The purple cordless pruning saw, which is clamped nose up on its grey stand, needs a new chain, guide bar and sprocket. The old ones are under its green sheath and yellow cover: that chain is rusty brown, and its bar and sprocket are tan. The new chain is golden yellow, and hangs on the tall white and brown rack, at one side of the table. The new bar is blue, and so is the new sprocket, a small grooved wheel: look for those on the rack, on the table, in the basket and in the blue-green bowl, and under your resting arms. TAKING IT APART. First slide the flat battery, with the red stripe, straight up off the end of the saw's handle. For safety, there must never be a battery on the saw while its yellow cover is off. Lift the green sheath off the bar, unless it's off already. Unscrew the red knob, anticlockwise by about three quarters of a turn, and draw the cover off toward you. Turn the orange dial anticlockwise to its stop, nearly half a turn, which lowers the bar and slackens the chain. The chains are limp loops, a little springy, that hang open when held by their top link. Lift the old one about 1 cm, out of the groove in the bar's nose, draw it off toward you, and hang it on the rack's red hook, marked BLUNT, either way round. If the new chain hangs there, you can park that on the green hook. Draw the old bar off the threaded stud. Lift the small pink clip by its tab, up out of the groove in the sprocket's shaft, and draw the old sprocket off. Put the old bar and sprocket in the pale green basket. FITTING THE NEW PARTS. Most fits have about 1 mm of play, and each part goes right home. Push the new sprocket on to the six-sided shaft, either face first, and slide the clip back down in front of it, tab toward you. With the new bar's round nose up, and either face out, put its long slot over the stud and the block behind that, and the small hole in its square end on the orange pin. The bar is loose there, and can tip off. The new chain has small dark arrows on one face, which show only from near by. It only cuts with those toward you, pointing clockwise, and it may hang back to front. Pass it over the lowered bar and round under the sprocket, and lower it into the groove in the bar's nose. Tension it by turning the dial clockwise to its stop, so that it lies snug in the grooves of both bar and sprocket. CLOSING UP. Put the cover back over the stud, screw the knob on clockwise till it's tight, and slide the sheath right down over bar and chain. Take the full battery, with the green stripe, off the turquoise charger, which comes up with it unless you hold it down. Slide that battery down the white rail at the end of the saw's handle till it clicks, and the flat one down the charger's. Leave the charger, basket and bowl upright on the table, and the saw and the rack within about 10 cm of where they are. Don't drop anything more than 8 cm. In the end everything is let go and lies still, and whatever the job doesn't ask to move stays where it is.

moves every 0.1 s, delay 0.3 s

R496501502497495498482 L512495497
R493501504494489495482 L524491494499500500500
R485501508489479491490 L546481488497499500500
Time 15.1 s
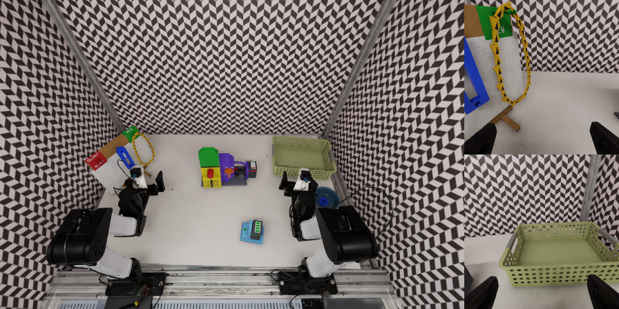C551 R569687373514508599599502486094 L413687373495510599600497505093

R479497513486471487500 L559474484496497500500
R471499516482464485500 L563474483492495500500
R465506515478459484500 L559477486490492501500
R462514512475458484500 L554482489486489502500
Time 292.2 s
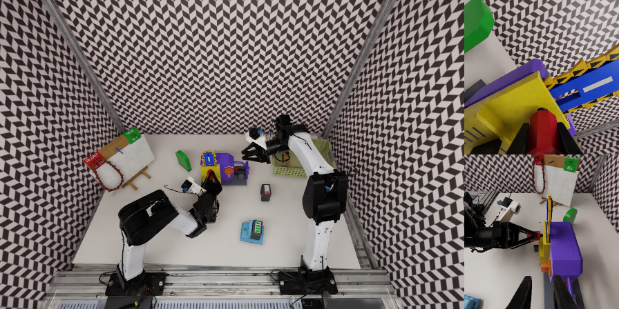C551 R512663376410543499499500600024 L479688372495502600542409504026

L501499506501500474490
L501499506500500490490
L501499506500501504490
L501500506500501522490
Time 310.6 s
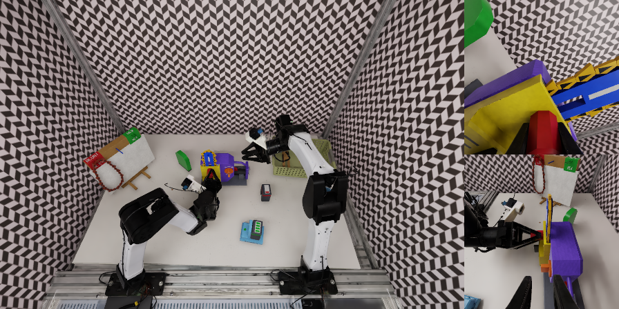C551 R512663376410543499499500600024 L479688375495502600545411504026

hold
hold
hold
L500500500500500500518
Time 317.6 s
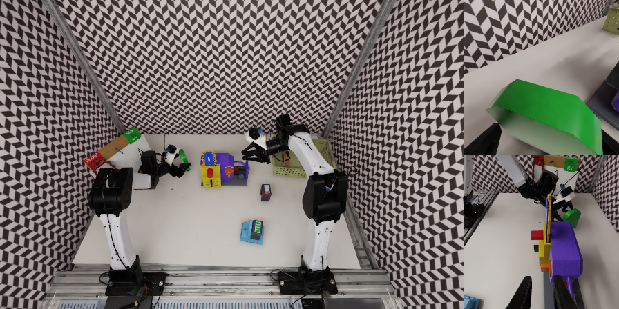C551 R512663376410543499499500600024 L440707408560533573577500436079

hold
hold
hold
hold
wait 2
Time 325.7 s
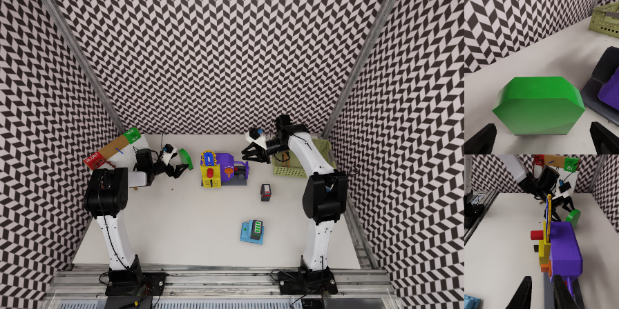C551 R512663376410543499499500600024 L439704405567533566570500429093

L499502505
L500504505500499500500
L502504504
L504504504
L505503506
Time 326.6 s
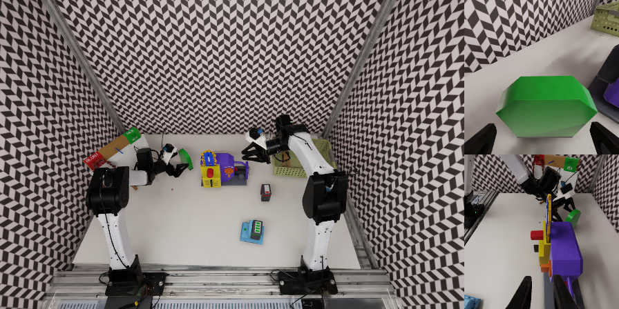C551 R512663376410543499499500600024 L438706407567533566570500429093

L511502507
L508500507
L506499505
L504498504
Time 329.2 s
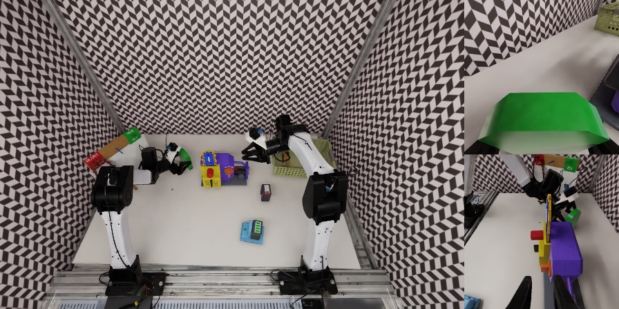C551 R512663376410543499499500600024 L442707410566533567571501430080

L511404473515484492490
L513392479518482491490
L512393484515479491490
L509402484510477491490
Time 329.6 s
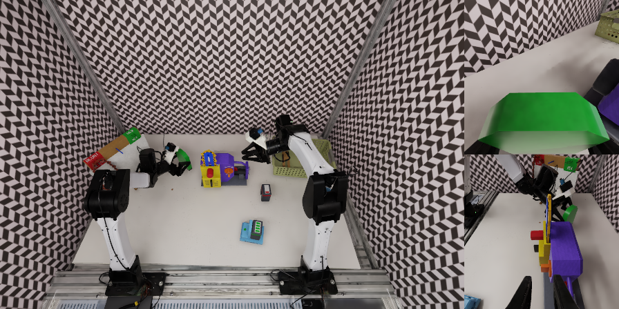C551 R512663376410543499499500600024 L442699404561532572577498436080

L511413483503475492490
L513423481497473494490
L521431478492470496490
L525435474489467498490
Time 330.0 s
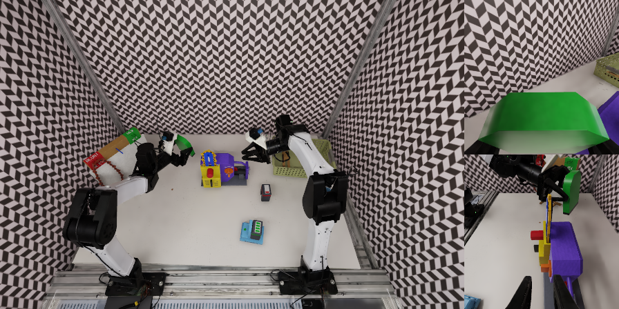C551 R512663376410543499499500600024 L450667399550515585586502449080

L531453467486464501490
L532471462483462504490
L523495468482464507490
L515515479482467509490
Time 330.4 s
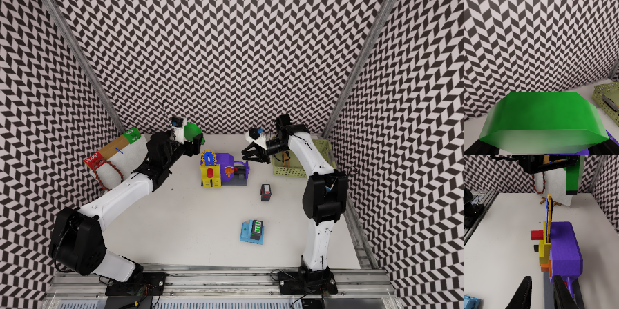C551 R512663376410543499499500600024 L463646393535515592594497465080

L495526490485474510490
L481522494490481509490
L476509494496488506490
L480494494500492502490
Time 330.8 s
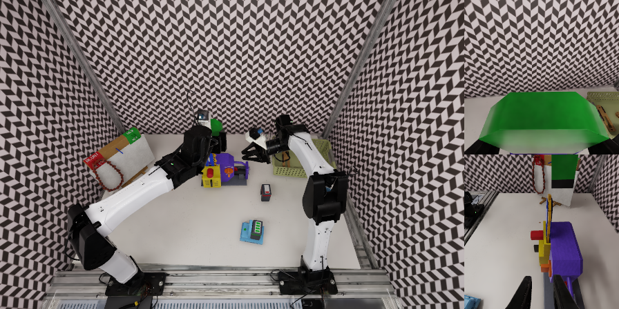C551 R512663376410543499499500600024 L484635383510528595599495491080

L485490496501494500490
L488490496502496500490
L490489496502497499490
L493488497502498499490
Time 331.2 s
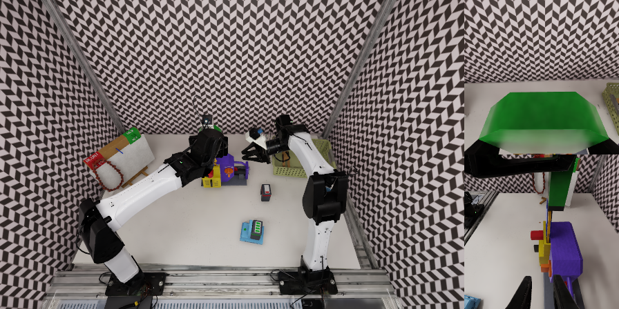C551 R512663376410543499499500600024 L482641383498536593600501501080

L495489497
L497492498
L499496499
hold
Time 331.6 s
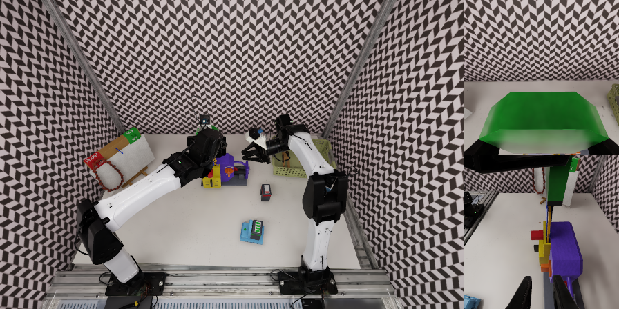C551 R512663376410543499499500600024 L480640382495535593600502505080

hold
hold
hold
hold
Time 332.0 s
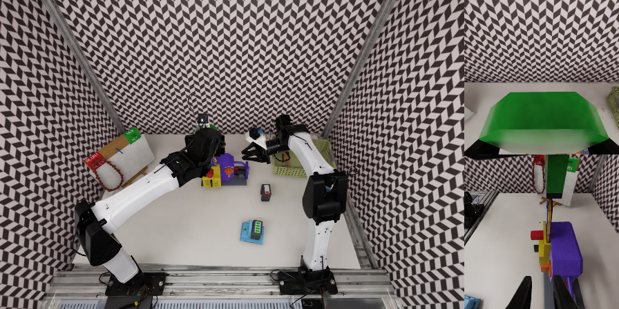C551 R512663376410543499499500600024 L479639381495534594600501505080

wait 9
L502503499501500500490
L502504498
L502508497502500500490
L500512497
L499514497
L500511498
L500508499503499499490
L500507499503499499490
L500508499
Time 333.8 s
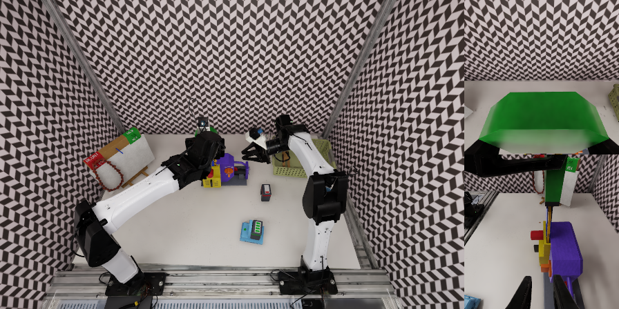C551 R512663376410543499499500600024 L479642381494535594600502505080

L500508499
L499506499
L499503498
L499501498
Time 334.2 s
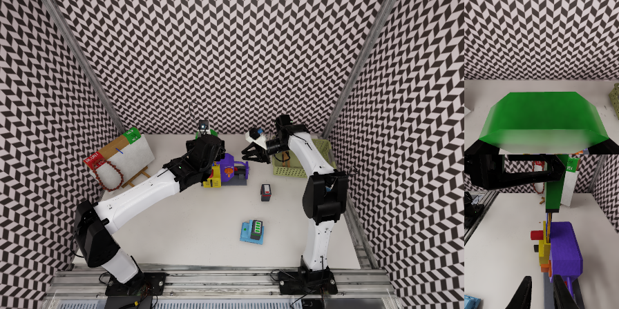C551 R512663376410543499499500600024 L479645381495534594600501505080

L499501498
L499501498
L499502498
L499502498
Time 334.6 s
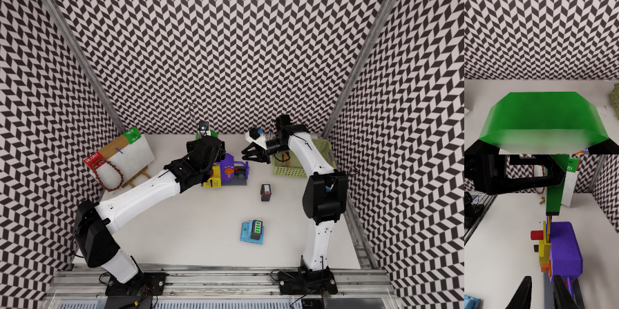C551 R512663376410543499499500600024 L479646381495534594600500505080

hold
hold
hold
hold
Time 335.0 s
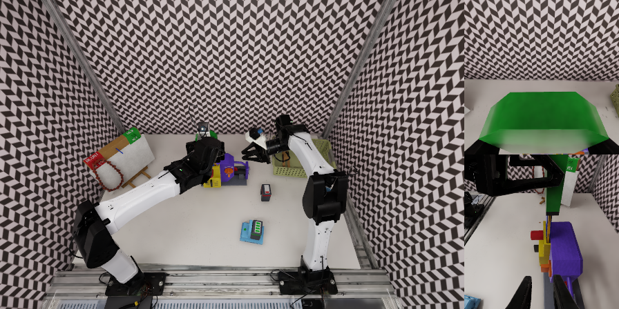C551 R512663376410543499499500600024 L478647381494533594600500506080

hold
hold
hold
L499507498500498500490
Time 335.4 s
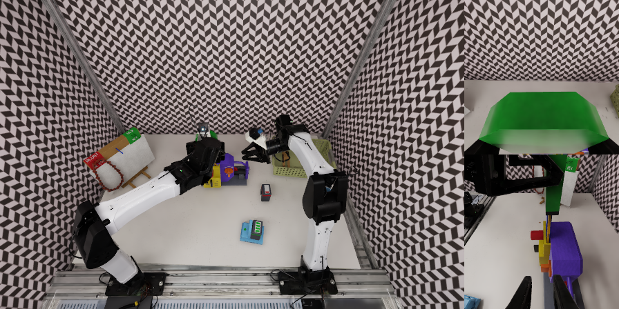C551 R512663376410543499499500600024 L479646381494532595600501506080

L498513496499495500490
L498520497499495500490
L499524499500496499490
L499532500
L501535500
L502535500
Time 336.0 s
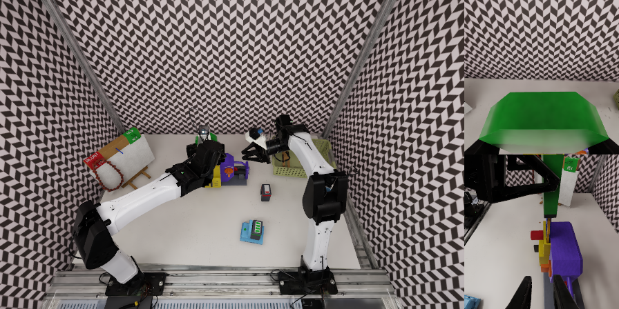C551 R512663376410543499499500600024 L478649380491531595600501509080

L503534500
L503531500496501501490
L504531500496501502490
L504533500495501502490
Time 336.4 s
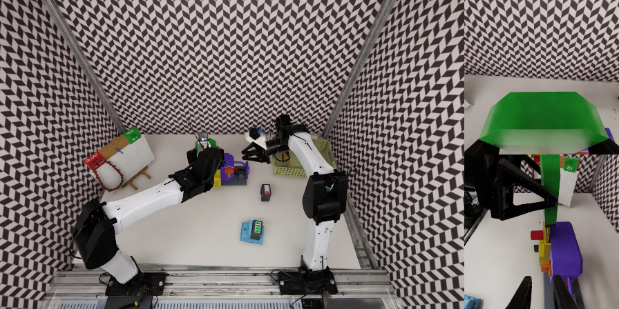C551 R512663376410543499499500600024 L477655380489529595599499511080

L504535500494501503490
L504535500494501504490
L504536500493501504490
L505539500493502504490
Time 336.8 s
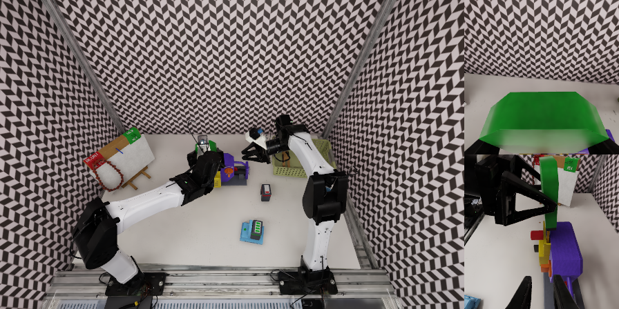C551 R512663376410543499499500600024 L477657380490527596599497512080

L506542500492502504490
L507544499492502504490
L507545499491502505490
L507545499490502505490
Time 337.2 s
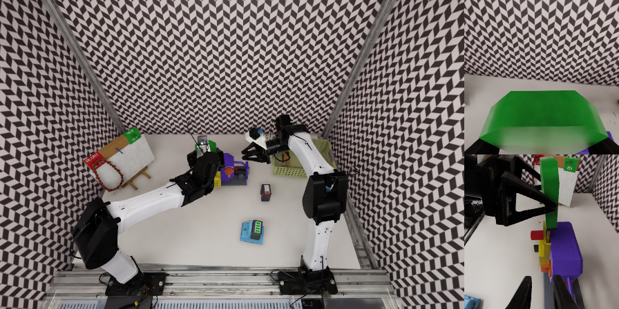C551 R512663376410543499499500600024 L477657380489525596599496512080

L507545499490502505490
L507545499490502505490
L507545499489502505490
L507544499489502506490
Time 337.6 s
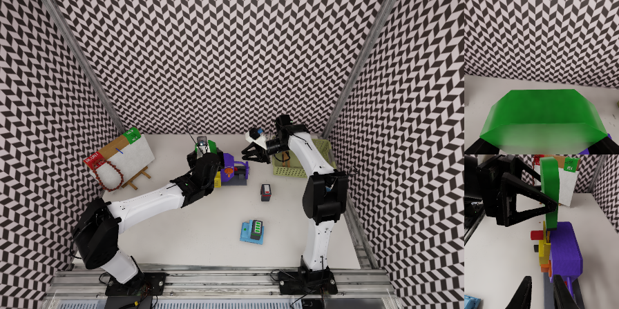C551 R512663376410543499499500600024 L477658380489524597599495512080

L507544499489502506490
L507545499489502506490
L507545499489502506490
L507540499490502506490
L506534499490502506490
L506530499490502506490
L505525499491502505490
L505520499491502505490
L504515500492501505490
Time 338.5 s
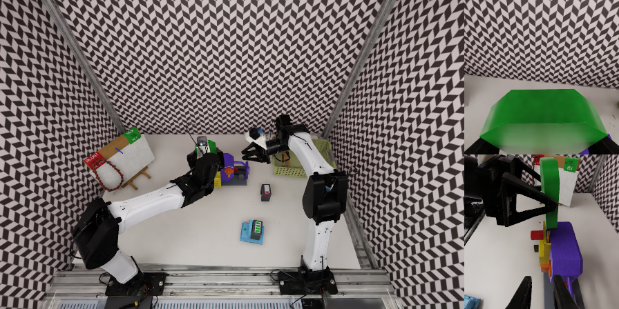C551 R512663376410543499499500600024 L477658380489524597599495512080

L504509500493501505490
L503504500494501504490
L503500500496501504490
L503495500497501503490
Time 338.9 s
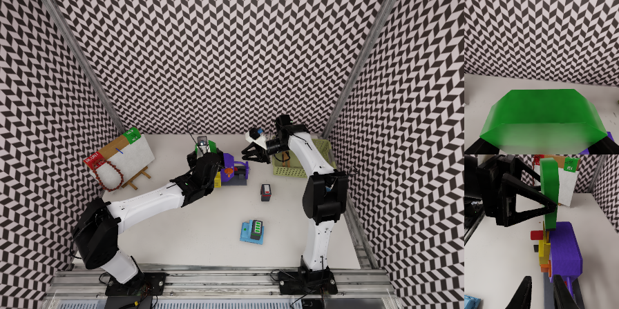C551 R512663376410543499499500600024 L477658380489526596599496512080

L503496501497501502490
L503496501
L504505500
L505513500
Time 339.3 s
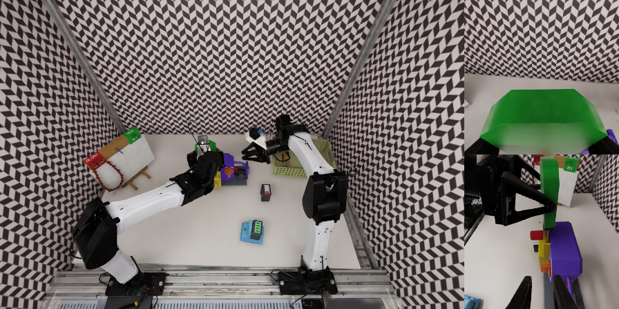C551 R512663376410543499499500600024 L477657380489527596599498512080

L505521500
L505527500
L505529500497501502490
L506532500496501503490
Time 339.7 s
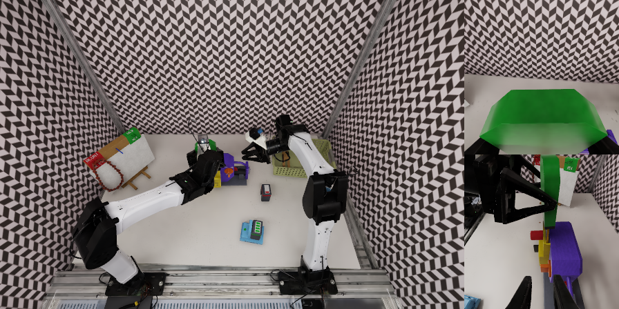C551 R512663376410543499499500600024 L477657380489527596599498512080

L506534500495502504490
L506536500494502505490
L506538500493501505490
L507541499493501505490
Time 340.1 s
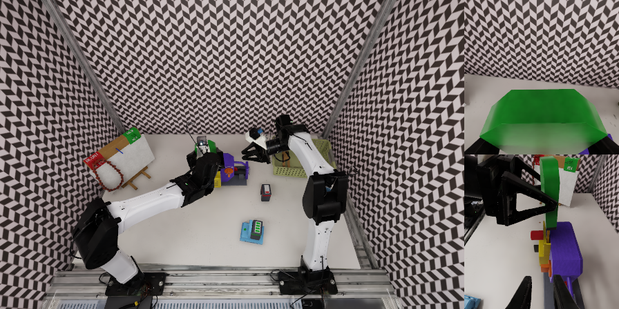C551 R512663376410543499499500600024 L477657380489524596599495513080

L507544499492501505504
L508546500492501505490
L508546499491501505493
L508546499491502505493
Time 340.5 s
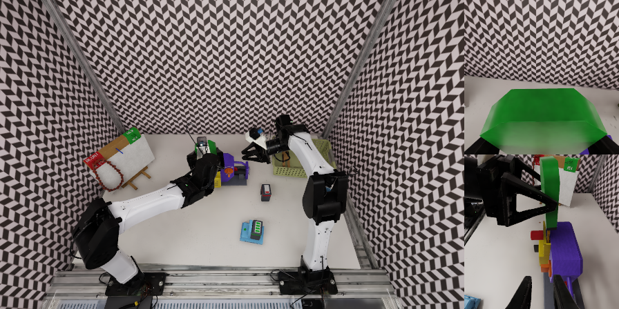C551 R512663376410543499499500600024 L477657380489522597599495513080

L508546499490502506493
L508546499490503506490
L508546499489503506490
L508546499489503506490
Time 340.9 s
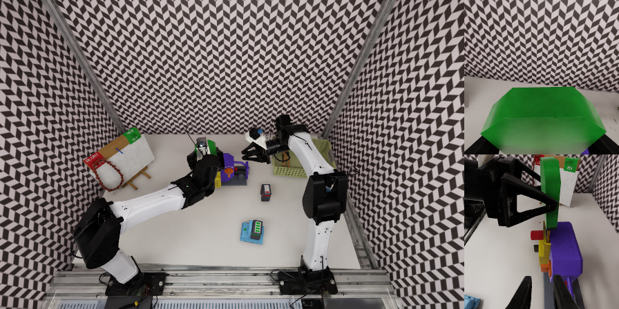C551 R512663376410543499499500600024 L477658380488520597599493514080

L509546499489503507490
L509546499489503507490
L508545499489503507490
L507540499490502506490
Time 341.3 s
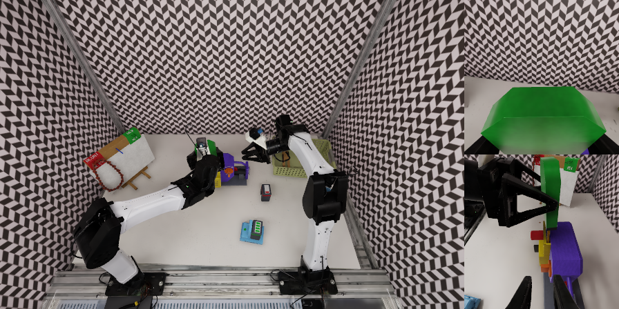C551 R512663376410543499499500600024 L477658380488520597599493514080

L507535499490502506490
L506530498491501506490
L506525498491501506490
L506520498492501506490
L506516498493501506490
L505511498494501506490
L505503498495500505490
L505495498497500504490
L504490498498500503490
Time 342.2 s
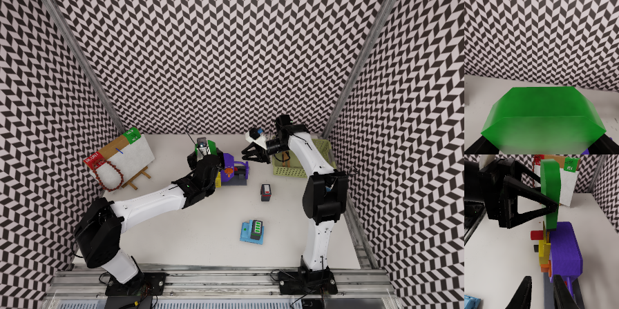C551 R512663376410543499499500600024 L477659380487522597599494515080

L504490498
L504491498
L505497498
L505504498
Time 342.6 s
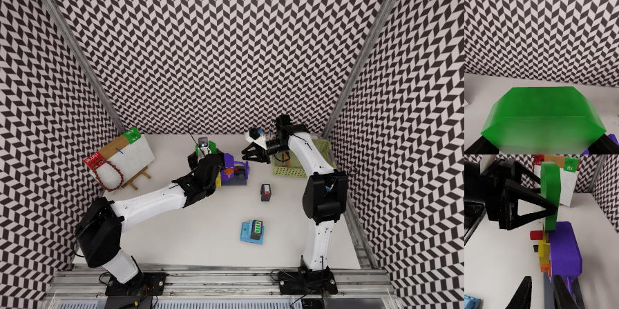C551 R512663376410543499499500600024 L477659380487524596599497515080

L505511498
L505517498
L506519498
L506523498498501503490
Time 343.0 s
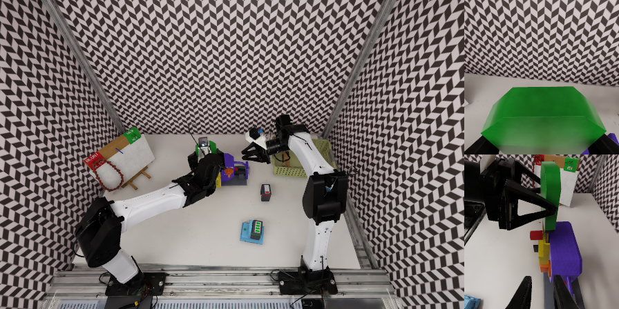C551 R512663376410543499499500600024 L477659380486524596599497515080

L507524498497501504490
L507525498497501504490
L507527498496501504490
L508530498496501504490
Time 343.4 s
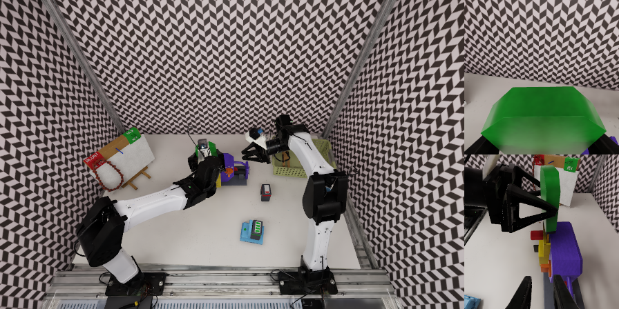C551 R512663376410543499499500600024 L477660380486521597599495516080

L508533499495501504490
L509535499495501504490
L509535499494502504490
L509535498494502504490
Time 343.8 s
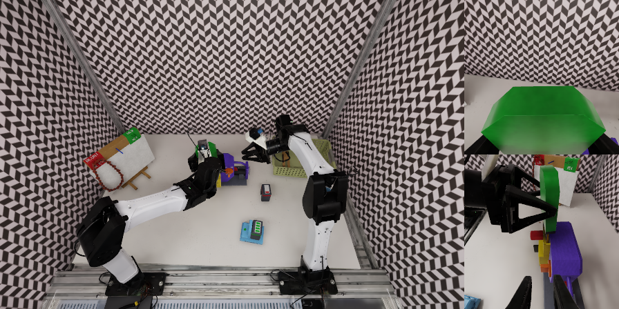C551 R512663376410543499499500600024 L477660380485520597599495516080

L509535497493503504490
L509535498492503505490
L510535498492503505490
L510535497492503505490
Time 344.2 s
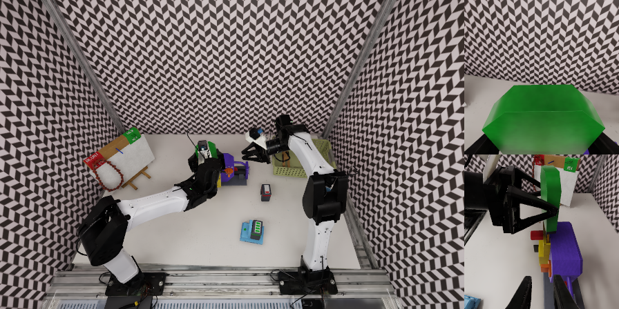C551 R512663376410543499499500600024 L477660380484518597598493517080

L510535497492503505490
L510535497492503505490
L509531498493504506490
L508526498493506506490
L507522498494508506490
L506517498495508507490
L504512499496509507490
L503503499497509507490
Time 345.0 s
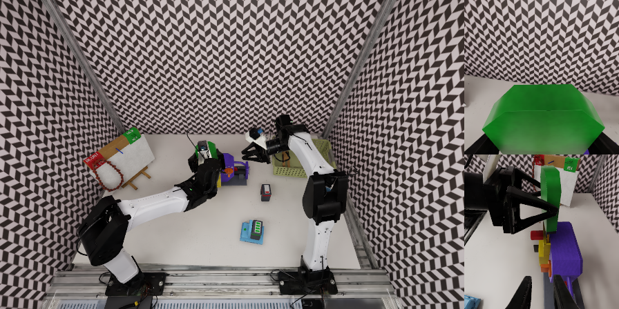C551 R512663376410543499499500600024 L477661380485517597598493517080

L502496499498509506490
L501490499500509505490
L501490499500507503490
L500490499501505502490
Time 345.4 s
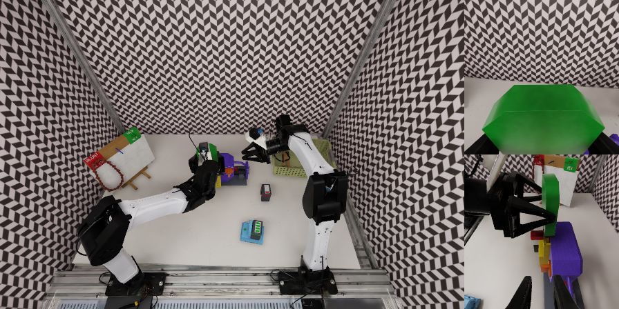C551 R512663376410543499499500600024 L477663380490518598599497511080

L500490499501503501490
L499490499
L499489499
L499490499
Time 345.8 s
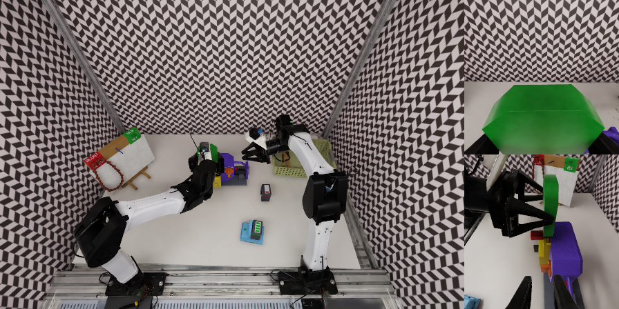C551 R512663376410543500499500600024 L478663380494519598600500506080

L499490499
L499491499
L500494499
L501496500
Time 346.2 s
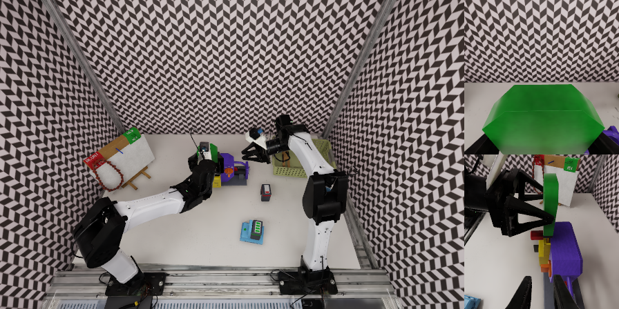C551 R512663376410543500499500600024 L477663380495519598600501505080

L501497500
L501497500
L501500500
L501504500
